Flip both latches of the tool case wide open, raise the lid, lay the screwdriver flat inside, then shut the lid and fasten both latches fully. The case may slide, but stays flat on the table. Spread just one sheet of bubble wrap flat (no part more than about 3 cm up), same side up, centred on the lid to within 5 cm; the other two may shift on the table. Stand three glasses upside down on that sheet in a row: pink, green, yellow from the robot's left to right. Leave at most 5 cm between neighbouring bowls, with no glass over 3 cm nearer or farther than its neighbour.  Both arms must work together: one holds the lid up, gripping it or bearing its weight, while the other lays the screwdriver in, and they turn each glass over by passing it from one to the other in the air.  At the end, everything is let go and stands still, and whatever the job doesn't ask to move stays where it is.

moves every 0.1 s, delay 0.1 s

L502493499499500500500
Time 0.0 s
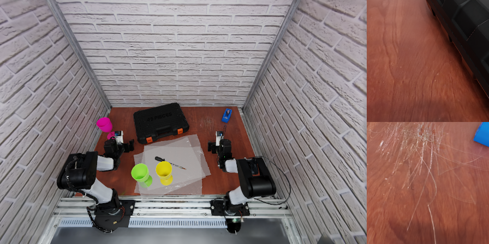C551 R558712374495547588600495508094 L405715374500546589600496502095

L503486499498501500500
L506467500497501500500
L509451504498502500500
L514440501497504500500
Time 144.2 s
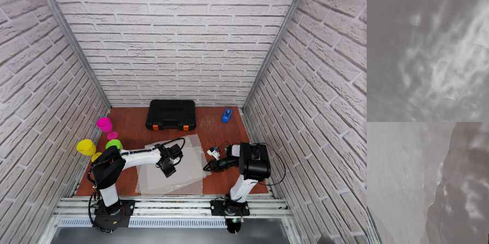C551 R536722326417555491553583520035 L479725325503600504563501422060

R500505499501498497500 L526506510504500492500
R500505499501498497500 L526506510504500492500
R500505499501497497500 L526506510505500492500
R500505499501497497500 L526506510505500492500
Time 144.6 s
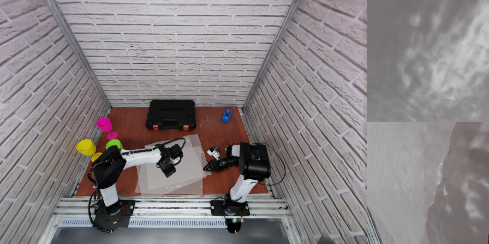C551 R536722326417555491553583520035 L479725325502600503563501422060

R500505499501497497500 L526506510505500492500
R500505499501497497500 L526506510505500492500
R500505499501497497500 L525507509503500494500
R500505499501497497500 L523508508502500495500
R500505499501497497500 L523507508500500498500
R500505499501497497500 L522507507499500499500
R500505499501497497500 L523506508498500500500
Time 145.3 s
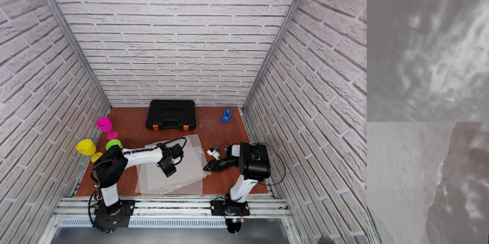C551 R536722326417555491553583520035 L479725325499600501563502422060

R500505499501497497500 L523506508498499500500
R500505499501497497500 L526506509499499499500
R500505499501497497500 L528506510500499498500
R500505499501497497500 L530505511501499497500
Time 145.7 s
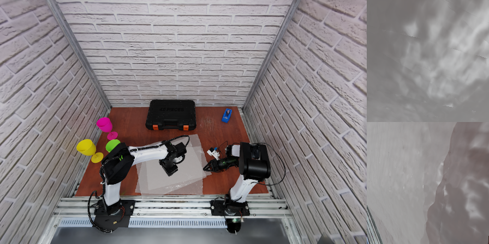C551 R536722326417555491553583520035 L480725325491599495562502422060

R500505499501497497500 L531505512501499496500
R500505499501497497500 L531504513502499494500
R500505499501497497500 L529504513503499493500
R500505499501497497500 L526504511504499493500
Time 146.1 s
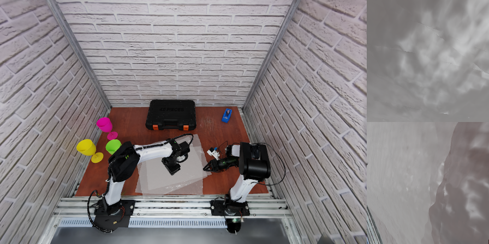C551 R536722326417555491553583520035 L483725326488599492562501422060

R500505499501497497500 L523504511505499493500
R501505499501498498500 L520504509504499494500
R501505499501498497500 L519504509504499494500
R501505499501498497500 L519504509504499494500
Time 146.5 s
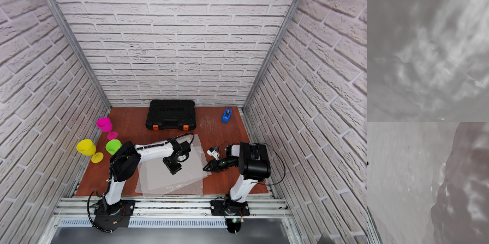C551 R535722326417555491553583520035 L484725327489599492563501422060

R501505499501498498500 L519504509504500494500
R501505499501498498500 L519504509504500494500
R501505499501498498500 L519504509504500494500
R501504499501498498500 L516503508504500495500
R501503499501498498500 L514503507503500495500
R501502499501499498500 L510503505502500497500
R501501500 L505503503502500498500
R498501499 L503504502501500499500
R495501498 L500504500
R492501497 L500504500
R491501496 L500504500
R493501496 L501504501
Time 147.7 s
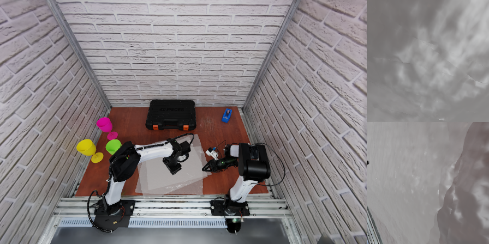C551 R534722325418556490553582522035 L484725327490599493563501422060

R494501496 L500504501
R495501496 L500504501
R495501496 L500504500
R497501497 L500504500
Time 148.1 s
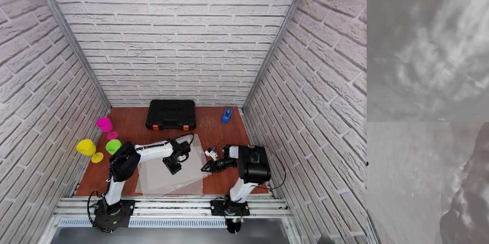C551 R532722325418557491554581522035 L484725327490599493563501422060

R499501497 L500504501
R499501497 L500504500
R499501497 L500504500
R499501497 L500504500
R499501497 L500504500
R499499497499499500500 L500504501
R498497496499499502500 L500504501
R498493496498499504500 L500504500
R498490496497499507500 L500504500
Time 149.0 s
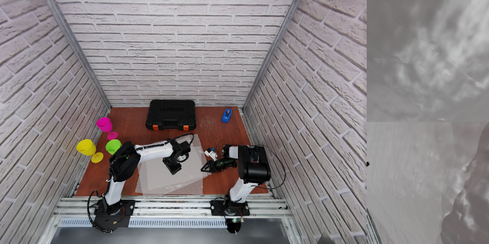C551 R532722325418556491554582522035 L484725327490599493563501422060

R498487497496499509500 L500504500
R498485499496501510500 L500504500
R496483502497502511500 L500504501
R495482504498504512500 L500504501
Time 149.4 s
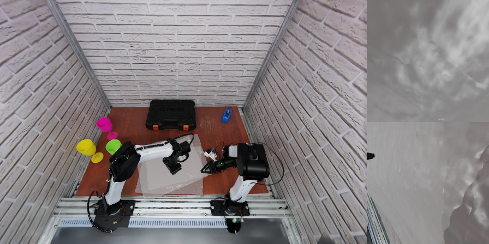C551 R532721323416553486550584520035 L484725327490599493563501422060

R496481506500506513500 L500504500
R497481507501509513500 L500504500500500501500
R498481507502511512500 L499501500
R497482504502511511500 L499498500
